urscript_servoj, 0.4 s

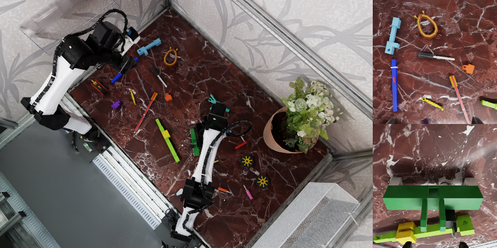R joints 29 128 118 -88 -14 64, 331 -74 110, -23 14 -96, -58 -81 2, 38. L joints 1 87 110 -83 1 1, 330 306 325, 50 -1 -86, 0 -100 1, 60. Camera 179 -152 1166, 15 15 -98, 71 -70 0
servoj([0.5107, 2.2304, 2.0624, -1.5394, -0.2399, 1.1103]) # right
rq_move(153) # right
servoj([0.0110, 1.5184, 1.9203, -1.4404, 0.0102, 0.0090]) # left
rq_move(91) # left

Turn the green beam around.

servoj([0.5305, 2.1886, 1.9410, -1.4279, -0.2342, 1.1273]) # right
rq_move(156) # right
